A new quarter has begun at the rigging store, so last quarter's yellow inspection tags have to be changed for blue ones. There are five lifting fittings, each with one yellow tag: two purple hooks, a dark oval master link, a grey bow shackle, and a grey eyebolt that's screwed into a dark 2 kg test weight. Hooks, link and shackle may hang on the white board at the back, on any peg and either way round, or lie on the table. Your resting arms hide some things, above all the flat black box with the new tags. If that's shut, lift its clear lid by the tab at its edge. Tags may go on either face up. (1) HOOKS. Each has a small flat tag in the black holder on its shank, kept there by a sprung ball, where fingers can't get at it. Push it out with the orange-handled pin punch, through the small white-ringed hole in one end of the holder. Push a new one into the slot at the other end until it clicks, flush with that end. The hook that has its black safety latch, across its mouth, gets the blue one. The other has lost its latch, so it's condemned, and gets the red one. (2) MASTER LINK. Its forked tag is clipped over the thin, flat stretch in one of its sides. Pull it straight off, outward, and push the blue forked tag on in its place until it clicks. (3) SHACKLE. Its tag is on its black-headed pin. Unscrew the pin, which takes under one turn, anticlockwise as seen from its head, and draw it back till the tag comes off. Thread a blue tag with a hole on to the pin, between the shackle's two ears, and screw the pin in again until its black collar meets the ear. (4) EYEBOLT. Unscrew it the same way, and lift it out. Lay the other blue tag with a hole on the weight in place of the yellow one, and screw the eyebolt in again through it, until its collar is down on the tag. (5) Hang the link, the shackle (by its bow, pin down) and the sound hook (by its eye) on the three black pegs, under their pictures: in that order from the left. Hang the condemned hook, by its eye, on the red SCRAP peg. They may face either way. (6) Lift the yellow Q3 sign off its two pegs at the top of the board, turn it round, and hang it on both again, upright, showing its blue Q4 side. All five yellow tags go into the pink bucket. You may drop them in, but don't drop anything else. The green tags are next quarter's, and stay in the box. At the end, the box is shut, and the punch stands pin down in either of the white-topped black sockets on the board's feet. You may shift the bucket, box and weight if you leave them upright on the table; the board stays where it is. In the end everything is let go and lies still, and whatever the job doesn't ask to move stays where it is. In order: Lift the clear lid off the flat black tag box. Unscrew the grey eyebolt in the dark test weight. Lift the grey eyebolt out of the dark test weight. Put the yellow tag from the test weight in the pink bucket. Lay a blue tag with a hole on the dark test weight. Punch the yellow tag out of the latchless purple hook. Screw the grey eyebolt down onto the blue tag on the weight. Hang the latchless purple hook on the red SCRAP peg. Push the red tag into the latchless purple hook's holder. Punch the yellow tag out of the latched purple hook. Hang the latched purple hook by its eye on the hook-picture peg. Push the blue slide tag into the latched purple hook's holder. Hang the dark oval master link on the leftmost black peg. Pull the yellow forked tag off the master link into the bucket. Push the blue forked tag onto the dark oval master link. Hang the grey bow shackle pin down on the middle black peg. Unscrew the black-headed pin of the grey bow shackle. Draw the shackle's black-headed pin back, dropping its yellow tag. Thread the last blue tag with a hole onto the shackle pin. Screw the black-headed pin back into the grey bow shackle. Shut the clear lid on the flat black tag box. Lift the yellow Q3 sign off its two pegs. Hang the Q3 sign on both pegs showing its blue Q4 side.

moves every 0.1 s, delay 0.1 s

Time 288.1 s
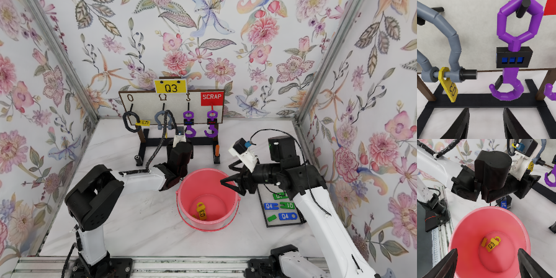C550 R514647337417548528542522588069 L469675398492521597600505507042

L474476502507504498500
L471482501506504499500
L460486501506504500500
L469484501506503500500
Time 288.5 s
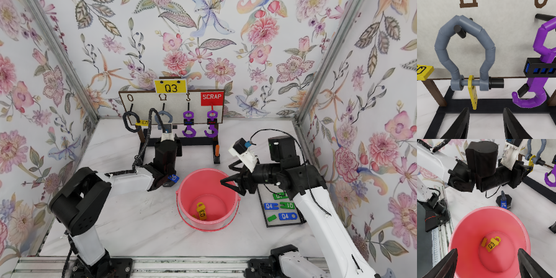C550 R514647337417548528542522588069 L458674399493519598600504507042

L471481500507503499500
L471480499508505500500
L462483498508504500500
L468483500508503500500
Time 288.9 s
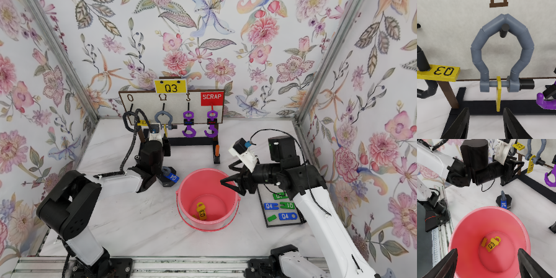C550 R514647337417548528542522588069 L446673399493517598600505507042

L472482499509504500500
L472483497509506501500
L462484496510505502500
L471482497509504501500
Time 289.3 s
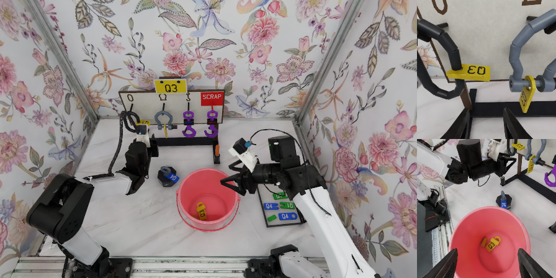C550 R514647337417548528542522588069 L434674398492514599600506507042

L476479498510505501500
L480479498510506501500
L476481498510505502500
L475482498509504502500
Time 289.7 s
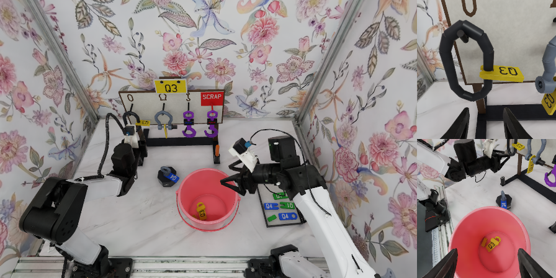C550 R514647337417548528542522588069 L425673399493510599600506506042

L483481498509505502500
L492482498508505502500
L494482498508504502500
L494483498507504502500
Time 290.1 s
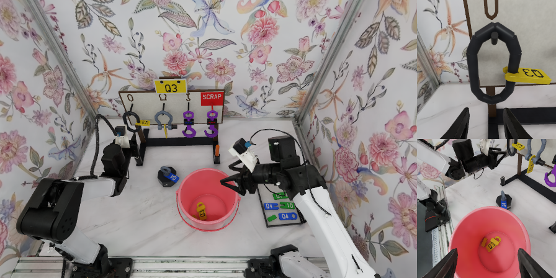C550 R514647337417548528542522588069 L420671399495507600600507505042

L491485498506503501500
L490487498506502501500
L492487498506502501500
L492487498506503502500
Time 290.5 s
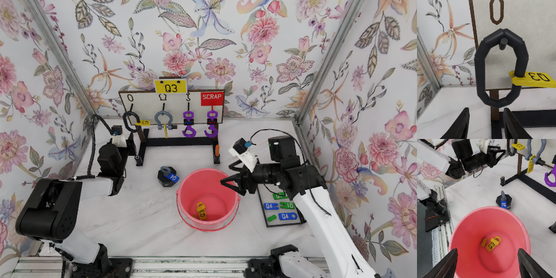C550 R514647337417548528542522588069 L417670400495505600600506504042

L492489498505502502500
L495490498504502502500
L499491497504502502500
L500492497504502501500
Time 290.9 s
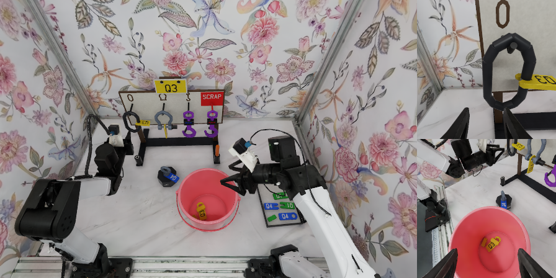C550 R514647337417548528542522588069 L415669400496504600600507504042

L499492497504502501500
L499492497504502501500
L499492498503501501500
L500493498
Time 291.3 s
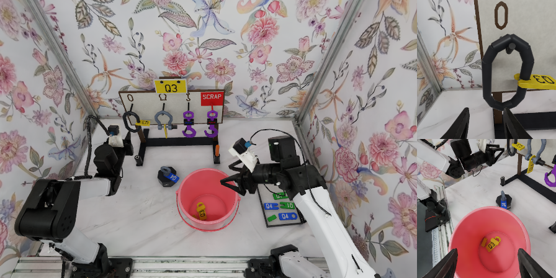C550 R514647337417548528542522588069 L415669399497502600600507503042

L500494499
L500495499
L500497499
hold
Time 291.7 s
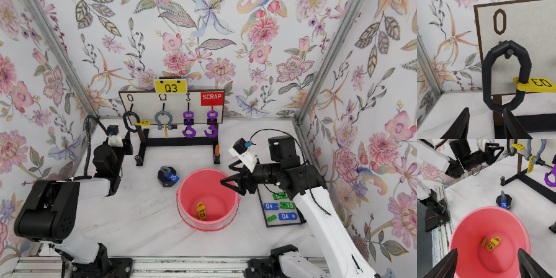C550 R514647337417548528542522588069 L415667399498500600600508502042

hold
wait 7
L500500506
L500498512
L500496519
